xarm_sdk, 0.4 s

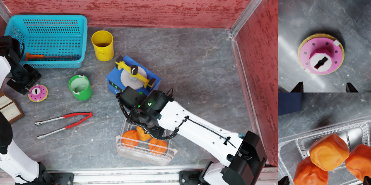R 195 -68 119, 5 -2 -100, -45 -89 -1, 80. L 366 386 84, 6 3 -100, 83 -56 4, 47. Camera 13 2 851, 39 -6 -92, -2 -100 6
right.set_servo_cartesian([194.6, -68.4, 118.8, -179.7, -2.9, -27.1])
right.set_gripper_position(757)
left.set_servo_cartesian([365.9, 386.4, 83.9, 177.7, -3.3, 56.4])
left.set_gripper_position(443)

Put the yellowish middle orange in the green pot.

right.set_gripper_position(772)
left.set_servo_cartesian([364.8, 392.5, 76.8, 180.2, -4.0, 58.0])
left.set_gripper_position(454)
